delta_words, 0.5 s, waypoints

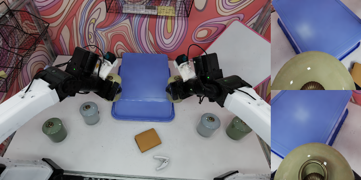R 170 520 453, -32 70 63, 89 0 45, 80. L -93 502 442, 43 71 56, 80 -1 -61, 80. Camera 736, 0 77 64, 100 0 0

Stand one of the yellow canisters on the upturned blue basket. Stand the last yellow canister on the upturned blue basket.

R left 23 up 43 away 96 tipaway 7 ccw 2 tipleft 3 close 14 L right 33 up 29 away 93 tipaway 6 ccw 3 tipright 4 close 14
